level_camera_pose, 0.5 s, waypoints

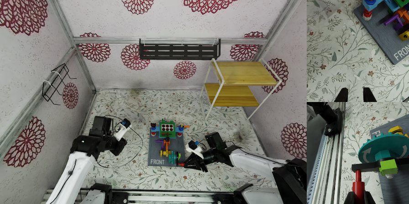R 156 744 220, -88 44 -16, 7 47 88, 14. L -151 647 295, 33 85 41, 78 0 -62, 18. Camera 833, -1 76 65, 100 1 0
R539686305412544484507547588014 L462662324533585541578500438018

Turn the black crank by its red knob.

R540677319414548485511548587000 L462662324533585542578500438017
